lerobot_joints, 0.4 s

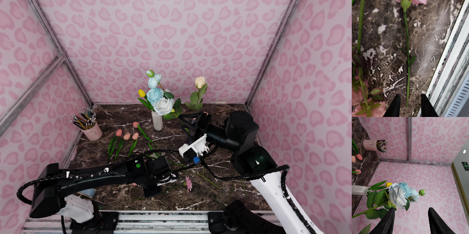R joints 30 54 72 -22 -31 -96, 218 -85 450, 48 87 -7, -2 9 100, 47. L joints -67 86 65 -58 1 7, 112 28 112, 5 -17 -98, -96 -28 1, 28. Camera -125 -67 885, 65 1 -76, 0 -100 -1
{"right_j1.pos": 30.0, "right_j2.pos": 53.8, "right_j3.pos": 71.6, "right_j4.pos": -21.8, "right_j5.pos": -30.6, "right_j6.pos": -96.3, "right_grip.pos": 51, "left_j1.pos": -66.7, "left_j2.pos": 85.8, "left_j3.pos": 64.9, "left_j4.pos": -57.6, "left_j5.pos": 0.5, "left_j6.pos": 6.5, "left_grip.pos": 30}

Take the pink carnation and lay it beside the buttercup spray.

{"right_j1.pos": 8.0, "right_j2.pos": 49.0, "right_j3.pos": 74.2, "right_j4.pos": -29.6, "right_j5.pos": -48.6, "right_j6.pos": -97.9, "right_grip.pos": 52, "left_j1.pos": -66.7, "left_j2.pos": 85.8, "left_j3.pos": 64.9, "left_j4.pos": -57.6, "left_j5.pos": 0.5, "left_j6.pos": 6.5, "left_grip.pos": 31}
